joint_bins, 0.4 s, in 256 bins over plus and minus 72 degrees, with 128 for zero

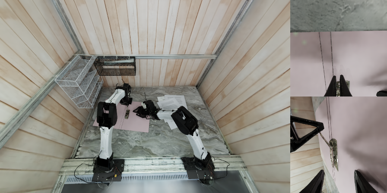R joints 41 133 81 19 -30 70, 390 139 33, 23 85 -47, -10 -46 -88, 51. L joints -10 133 113 -62 0 -2, 476 217 39, 13 -2 -99, -15 -99 0, 7. Camera -50 62 802, 63 -1 -77, -2 -100 0

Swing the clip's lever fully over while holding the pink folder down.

128 128 128 128 128 128 142 128 129 128 129 128 128 13
